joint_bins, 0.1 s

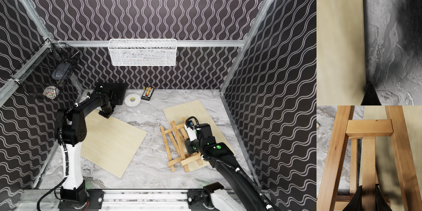R joints 15 56 37 -37 -3 -4, 249 -226 114, 53 21 -82, 35 -94 -1, 19. L joints -6 132 104 -49 -9 -69, 496 281 14, 24 13 -96, 88 -44 16, 0. Camera -56 -62 800, 63 0 -78, 0 -100 0

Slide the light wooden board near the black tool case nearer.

128 128 128 128 128 128 11 132 122 118 131 128 127 0
